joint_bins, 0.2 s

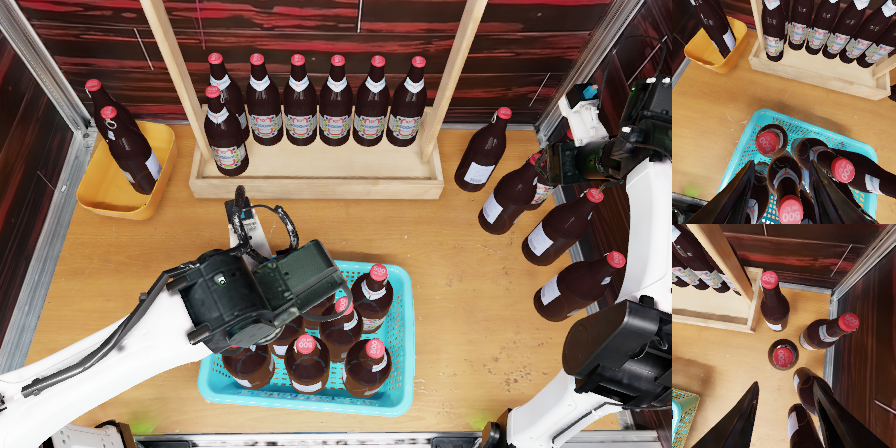R joints -20 106 111 -63 -16 -25, 444 -415 267, 56 9 -82, 17 -99 1, 57. L joints -61 90 92 -75 -37 -71, 249 74 266, 64 12 -76, 26 -96 7, 56. Camera -7 -12 867, 48 -4 -88, -1 -100 3

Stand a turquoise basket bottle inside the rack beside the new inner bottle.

128 128 128 128 128 128 154 128 128 128 128 128 128 154
